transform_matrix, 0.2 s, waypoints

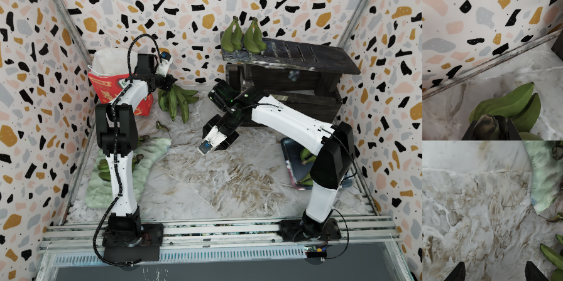R 256 32 194, 1 46 -89, 62 69 37, 55. L 618 198 161, 72 -39 -58, -48 -88 1, 24. Camera -179 46 851, 56 -2 -83, -3 -100 0
right matrix: -0.785 0.620 0.009 0.256 0.554 0.694 0.460 0.032 0.278 0.366 -0.888 0.194; gripper: 0.055
left matrix: 0.510 -0.475 0.717 0.618 -0.266 -0.880 -0.393 0.198 0.818 0.010 -0.576 0.161; gripper: 0.024

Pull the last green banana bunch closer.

right gripper: 0.054
left matrix: 0.453 -0.478 0.752 0.621 -0.257 -0.878 -0.403 0.196 0.854 -0.011 -0.521 0.192; gripper: 0.014
